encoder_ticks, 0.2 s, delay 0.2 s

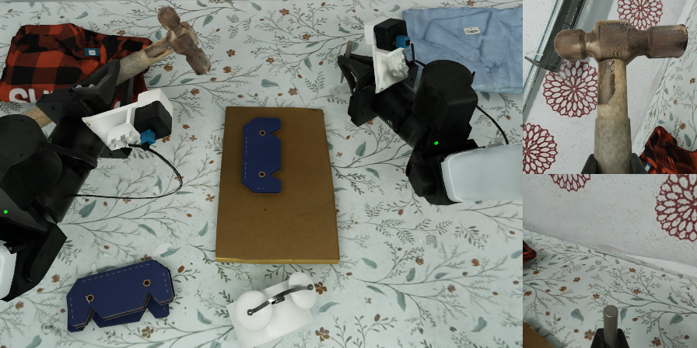R joints 12 115 52 53 -20 -2, 497 -137 131, 84 53 -15, 53 -85 -1, 7. L joints -19 83 30 52 -2 66, 400 170 215, 95 -31 -3, -15 -39 -91, 23. Camera 3 -1 696, 48 -1 -88, 0 -100 1
2187,3358,2636,2650,1821,2024,7,1832,2997,2384,2637,2029,2793,23

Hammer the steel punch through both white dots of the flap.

2141,3399,2642,2733,1955,2042,0,1850,2797,2395,2206,1893,2440,0
